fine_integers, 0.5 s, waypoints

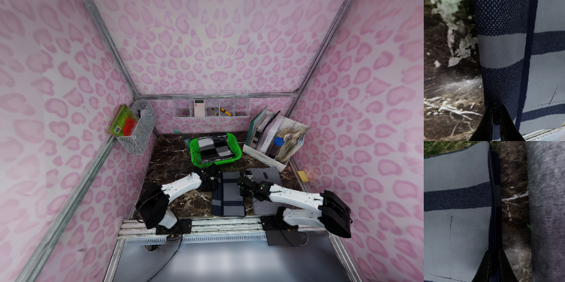R 179 -127 52, 40 13 -91, -7 -98 -17, 9. L 190 68 65, 6 -26 -96, -7 -96 25, 9. Camera -108 66 898, 64 0 -77, -3 -100 -2
17909,-12733,5236,-29258,1584,-6019,894,19017,6772,6482,28789,-819,1058,855

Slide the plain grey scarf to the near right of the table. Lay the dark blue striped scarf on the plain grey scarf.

18135,-10875,9885,-28215,1404,-6242,0,19013,5661,9829,28389,-439,1158,0
